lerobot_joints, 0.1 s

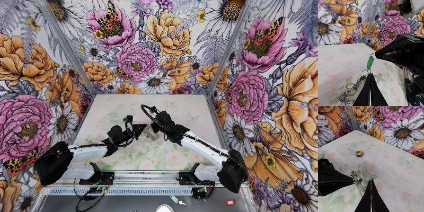R joints 46 70 54 -16 9 4, 283 -43 228, 69 50 -52, 60 -80 3, 1. L joints -42 76 23 49 12 -21, 261 14 197, 58 -81 -7, -74 -56 37, 2. Camera -149 -83 875, 65 1 -76, 0 -100 0
{"right_j1.pos": 46.4, "right_j2.pos": 70.3, "right_j3.pos": 54.1, "right_j4.pos": -16.5, "right_j5.pos": 8.9, "right_j6.pos": 4.3, "right_grip.pos": 2, "left_j1.pos": -42.5, "left_j2.pos": 76.4, "left_j3.pos": 23.2, "left_j4.pos": 49.1, "left_j5.pos": 12.2, "left_j6.pos": -20.8, "left_grip.pos": 2}

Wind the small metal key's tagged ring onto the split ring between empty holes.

{"right_j1.pos": 46.7, "right_j2.pos": 71.5, "right_j3.pos": 54.8, "right_j4.pos": -15.5, "right_j5.pos": 9.0, "right_j6.pos": 5.6, "right_grip.pos": 0, "left_j1.pos": -44.2, "left_j2.pos": 77.4, "left_j3.pos": 24.8, "left_j4.pos": 51.4, "left_j5.pos": 10.0, "left_j6.pos": -20.2, "left_grip.pos": 0}
